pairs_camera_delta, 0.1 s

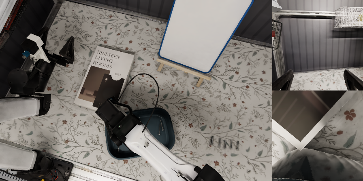R -50 142 725, -9 14 99, 90 -41 14, 32. L -256 -182 610, 38 -92 4, 92 38 -10, 90. Camera 750, 0 -32 -95

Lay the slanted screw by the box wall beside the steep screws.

R: position x=+2 y=-10 z=-32 rotation rx=+0.0 ry=-0.2 rz=-1.1 grip=-7 | L: position x=+0 y=+0 z=+0
